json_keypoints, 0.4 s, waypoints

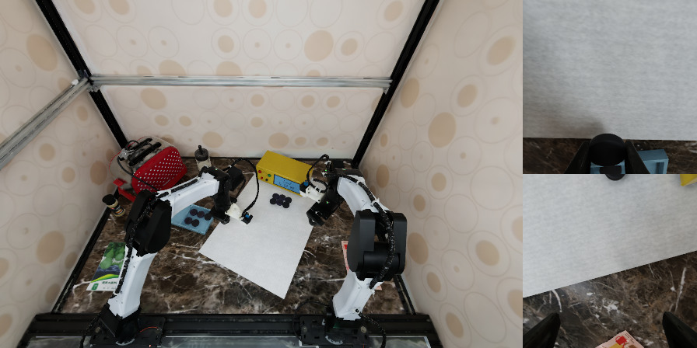R 350 -304 107, 12 12 -99, 72 -69 0, 93. L 364 53 51, 0 0 -100, -90 43 -1, 29. Camera -115 -70 845, 67 -2 -74, -1 -100 2
{"right": {"points": [336.5, -318.5, 225.5, 309.6, -264.4, 107.4, 391.1, -342.7, 107.1]}, "left": {"points": [363.6, 53.2, 171.3, 342.1, 63.1, 51.2, 386.0, 42.2, 51.4]}}

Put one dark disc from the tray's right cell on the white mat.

{"right": {"points": [336.5, -318.5, 225.6, 309.4, -264.1, 107.5, 391.5, -343.1, 107.2]}, "left": {"points": [354.7, -24.2, 150.7, 333.8, -14.6, 31.1, 371.5, -33.3, 30.4]}}
